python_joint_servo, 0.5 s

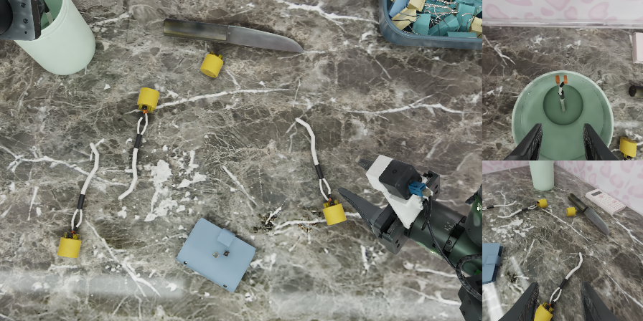R joints 7 65 31 -3 -38 -26, 296 -165 153, 55 68 -48, 78 -63 0, 44. L joints -2 120 112 -48 0 0, 537 285 169, 54 -3 -84, -4 -100 1, 43. Camera 225 4 768, 16 -2 -99, -1 -100 2
right.servo_j([0.115, 1.134, 0.544, -0.058, -0.663, -0.447])
right.gripper.move(0.044)
left.servo_j([-0.029, 2.101, 1.951, -0.831, 0.007, 0.008])
left.gripper.move(0.043)

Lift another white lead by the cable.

left.servo_j([-0.079, 1.713, 1.511, -0.632, -0.014, -0.022])
left.gripper.move(0.044)
